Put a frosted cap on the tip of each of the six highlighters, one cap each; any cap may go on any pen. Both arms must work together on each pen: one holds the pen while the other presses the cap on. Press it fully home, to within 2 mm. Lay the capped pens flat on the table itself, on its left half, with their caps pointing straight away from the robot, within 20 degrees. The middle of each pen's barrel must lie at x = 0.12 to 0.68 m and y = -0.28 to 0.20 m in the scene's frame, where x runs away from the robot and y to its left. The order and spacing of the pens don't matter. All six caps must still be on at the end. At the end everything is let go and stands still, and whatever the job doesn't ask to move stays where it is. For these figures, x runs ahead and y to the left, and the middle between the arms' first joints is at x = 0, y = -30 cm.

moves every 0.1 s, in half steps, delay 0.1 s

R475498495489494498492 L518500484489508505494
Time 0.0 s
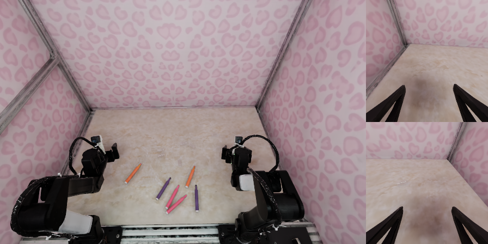C550 R568704377516539591599491487094 L399697376485534593598497517093

R452496488479486497492 L537500466476516511494
R407486482462472494479 L572494434458534520484
R376472478451462491484 L597492411445550526487
R355480468440450492474 L612502393433564529480
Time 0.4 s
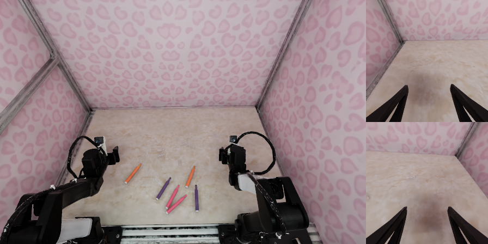C550 R558702376507548587599489498075 L406695371491542590600504508079

R355500449430444491482 L618520380426574529486
R362522435427440490475 L619536365425584528479
R360524429429436494484 L619540353427590524486
R386526436440446496485 L618528351438594514480
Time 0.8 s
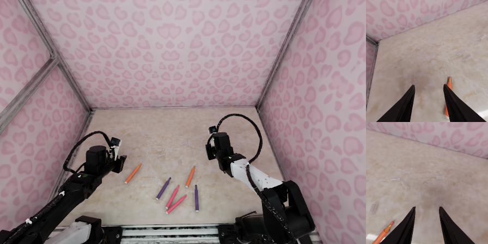C550 R533696374485568572595490529042 L425693357515566574594514469053

R413520444454454499493 L617512357448596508487
R454514459471472500500 L594502381461580499488
R475506473483482499500 L575496406472566494494
R486500485491490501500 L544496440484540494500
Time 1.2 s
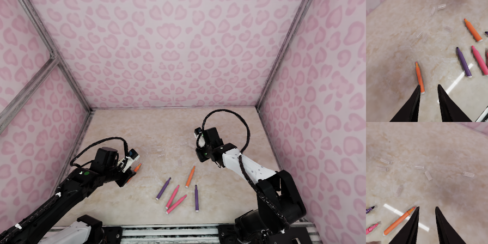C550 R521699368473582551587498549032 L442695339538581544571505429033

R488494493496492501500 L525492465490524495500
R487490499498494501500 L515486483497514495500
R488488500 L512484492499508496500
R489490502 L511482495501506494500
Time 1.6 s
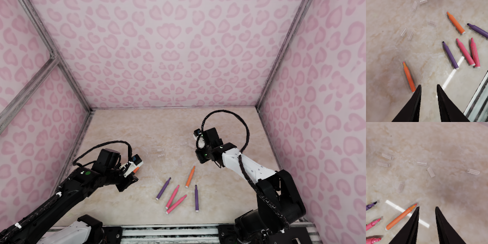C550 R520700367472583548586499551032 L445697333543584534562500422032

R494496502 L511482498501506494500
L509484499502506496500
L506488498
L503494498
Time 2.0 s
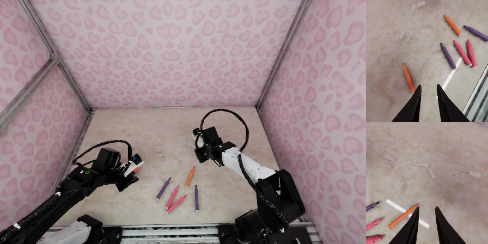C550 R519699367471583547585500552032 L446695333545583533560499420032

hold
hold
hold
hold
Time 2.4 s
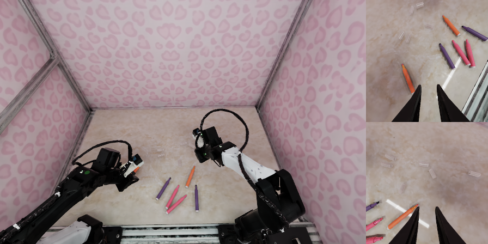C550 R519699367471583547585500552032 L446695332546583533560499420032

hold
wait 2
R490506499492506498500 L489514509498486501500
R479512497481510496500 L479530519498474501500
R461528495459520489500 L459560536499450503507
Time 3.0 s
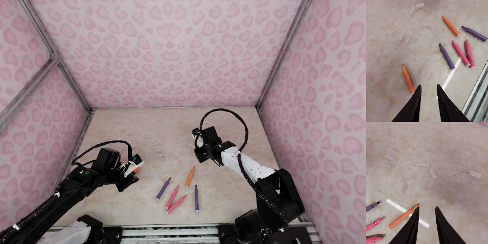C550 R518699367471584546585500552032 L446695333546582534560499420032

R455542489442532481500 L441592548499428503507
R452556481431542471506 L430602558499430503506
R459564467424548464506 L427596567504438499500
R459576455430548462506 L440570565509458499500
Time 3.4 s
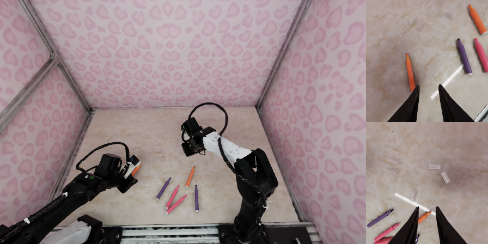C550 R504703370480594527590507544035 L440708336535585540578498438039

R456582450437544462500 L454550554512474500500
R471574448456532469500 L475524538512486500500
R483558456470522476500 L485514524510492501500
R509530466482516483500 L490512511506496501500
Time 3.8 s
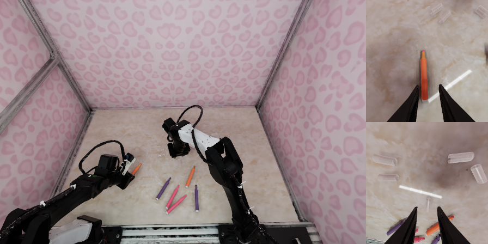C550 R492714367494600504596504529039 L434714343530583547586498449039

R517510482491514489500 L489518502
R520504490495510492500 L487520499
R520506490495508492500 L487522494497496502500
R520506490495506492500 L490518495
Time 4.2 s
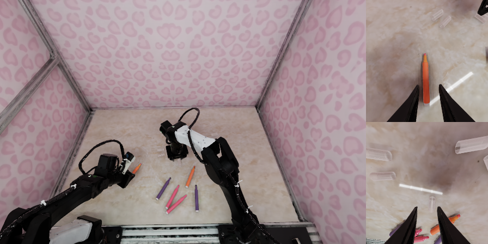C550 R491716365497600501597503525039 L434714345530582549586499449039

R520506490495506492500 L493510497
R518506491496504493500 L497504502
R516506495498502494500 L498502501
R512506497
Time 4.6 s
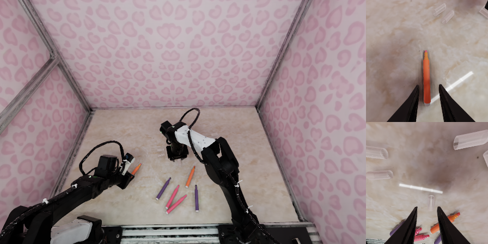C550 R492716365498600500597502523039 L433716344529582549587499450039

R509506496
R507506496
R503502498
hold
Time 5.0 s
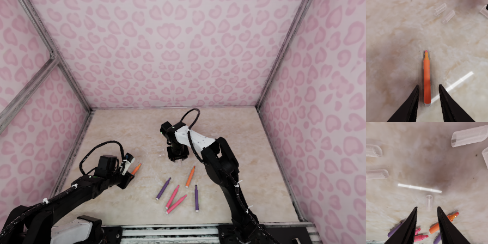C550 R493717364500600499597500523039 L433716344529582549587499450039

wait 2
R502514499 L497512502
R506528498 L495526503498498501500
R504532499 L495530503
R497528507 L497526507
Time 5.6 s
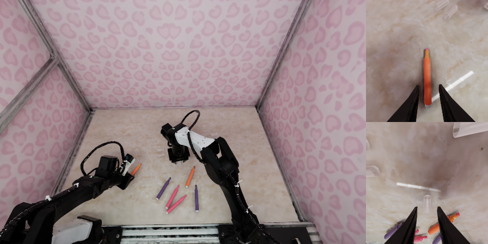C550 R495720362502600497597498523039 L432719344528584547587499451039

R492522513 L499516510
R490526511502500503500 L499514513506500498500
R496528505 L496516501500500500500
R500530500497500499500 L493524486492498503500
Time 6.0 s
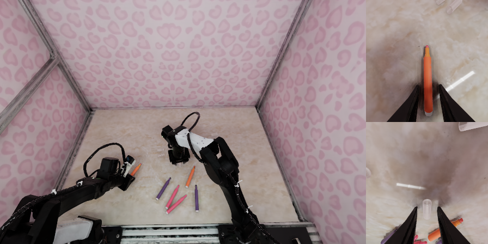C550 R494722362502600498597499523039 L432722345528583549587500451039

R503530498496500498500 L492528474488500503500
R504532495495500496500 L490532466483498504500
R504532495495500496500 L490532466483500504500
R504532495495500496500 L490532466482500505500
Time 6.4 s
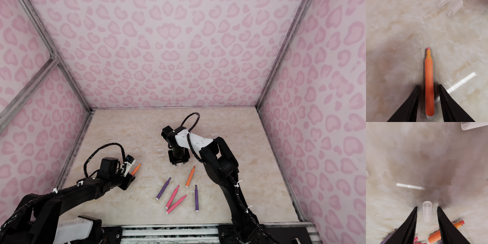C550 R494723362501600498597499523039 L432722345528582550587500451039

R504532495495500496500 L490532466482500505500
R504532495495500496500 L490532466482498505500
R504532495495500496500 L490532466482498505500
R504532495495500496500 L490532466482498505500
R504532495495500496500 L491532465482500505500
R504532495495500496500 L491532465482500505500
R502530496495500496480 L491530465483500504480
R502530496495500496480 L493530467483500504480
R503526498496500498470 L493526471485500503469
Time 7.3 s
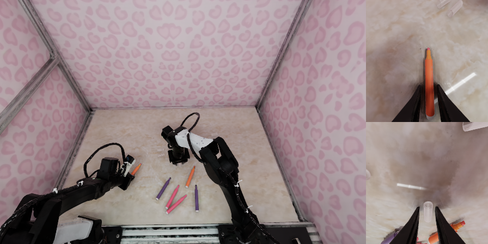C550 R494723363500600498597500523026 L432722346528582550587501451026

R506520501498500497480 L494522476487500502480
R505512504498500497487 L497512485491500501487
R503504505501500497487 L500504493496500501487
R502470506502500499487 L503466493494500499487
R503438508 L504430495
